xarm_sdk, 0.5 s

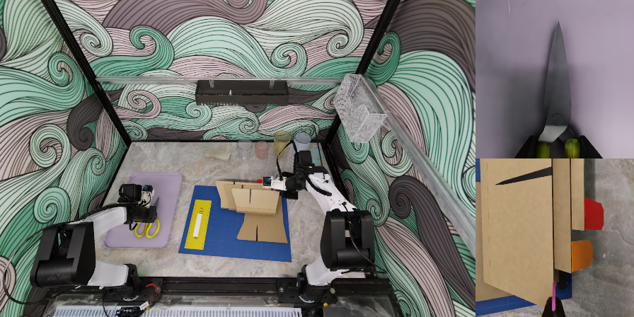R 347 -228 126, 32 40 -86, 95 -6 32, 1. L 282 319 20, 39 -2 -92, -5 -100 0, 34. Camera -127 -68 887, 65 1 -76, 1 -100 0
right.set_servo_cartesian([346.5, -228.1, 126.2, 159.7, -23.6, 94.6])
right.set_gripper_position(12)
left.set_servo_cartesian([281.6, 318.5, 20.1, -179.7, -23.1, -3.2])
left.set_gripper_position(299)

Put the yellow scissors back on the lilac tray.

right.set_servo_cartesian([346.3, -228.1, 126.2, 159.7, -23.6, 94.5])
right.set_gripper_position(0)
left.set_servo_cartesian([283.9, 317.5, 22.9, -180.0, -24.3, -3.3])
left.set_gripper_position(180)
